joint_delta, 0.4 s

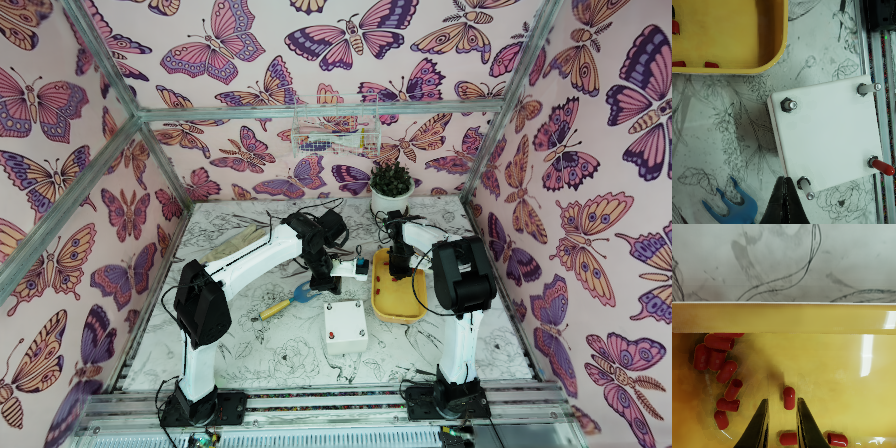R joints 12 115 81 -56 5 109, 361 -238 35, 1 -6 -100, -99 12 -2, 21. L joints -45 116 106 -73 23 50, 243 -36 156, -21 -36 -91, -98 14 17, 0. Camera -134 -38 874, 65 0 -76, -2 -100 -2

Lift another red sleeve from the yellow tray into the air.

R501521484522502501501
